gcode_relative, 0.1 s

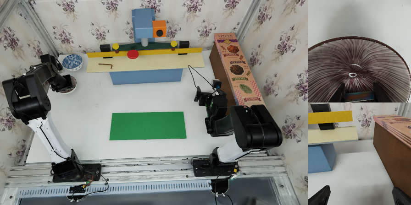R 357 -314 117, 97 -9 -21, -10 -99 -4, 90. L 452 428 39, 31 2 -95, 27 -96 7, 39. Camera -145 -25 840, 52 -2 -86, -4 -100 0

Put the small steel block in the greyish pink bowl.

T2 G91 G1 X-7.5 Y-4.2 Z-8.7 A-1.3 B2.0 C-0.5 S28.2
